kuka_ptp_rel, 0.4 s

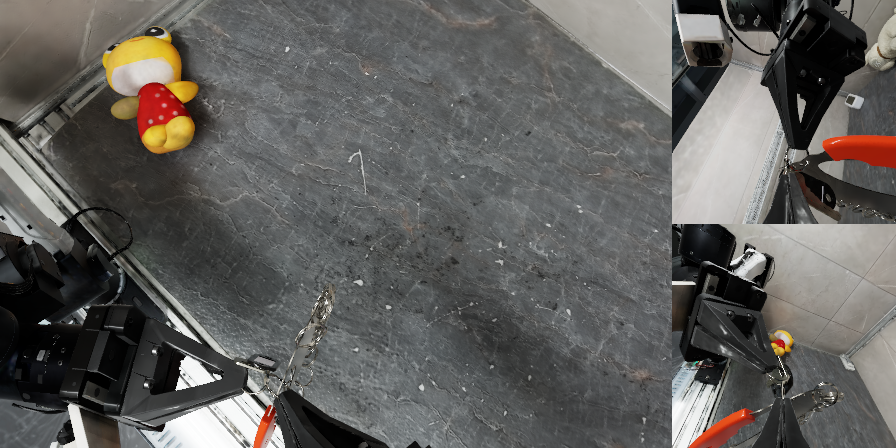R joints 59 50 54 -16 -24 -30, 106 -1 353, 11 97 -19, 91 -2 40, 1. L joints -100 37 26 28 -50 90, 86 49 350, 64 -75 18, -7 -29 -95, 2. Camera 145 -2 750, 19 18 -97, 70 -71 0

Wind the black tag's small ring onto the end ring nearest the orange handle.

R: PTP_REL {A1 -1.75, A2 0.37, A3 -0.27, A4 0.69, A5 -4.29, A6 3.92}
R: GRIP(0.0)
L: PTP_REL {A1 5.98, A2 -1.73, A3 -1.45, A4 -0.95, A5 11.97, A6 -1.16}
L: GRIP(0.0)
